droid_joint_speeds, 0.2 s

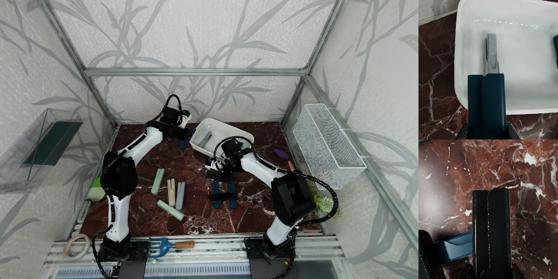R joints 25 98 66 -43 -18 -43, 301 -107 91, 9 39 -92, 95 -32 -4, 30. L joints -22 123 109 -36 14 -1, 514 55 167, 48 -46 -75, -50 -84 19, 29. Camera -108 -38 891, 63 -2 -78, -2 -100 1

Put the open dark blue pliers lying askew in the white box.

[-0.30, 0.22, -0.39, 0.26, -0.21, -0.79, 1.00, -0.30, 0.71, 1.16, -0.15, -0.06, -0.40, 1.00]
